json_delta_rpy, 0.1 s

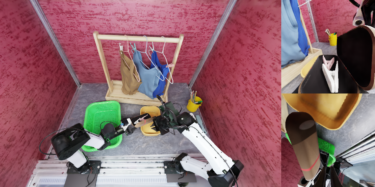R 181 -122 221, 19 51 -84, -85 -34 -40, 11. L 239 -15 166, 48 -88 2, -87 -47 -15, 61. Camera -120 -26 899, 64 -3 -77, 0 -100 3

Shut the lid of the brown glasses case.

{"right": {"position": {"x": 12.5, "y": 6.1, "z": 2.6}, "rotation": {"roll": -1.3, "pitch": 2.0, "yaw": 0.7}}, "left": {"grip": 0.52}}
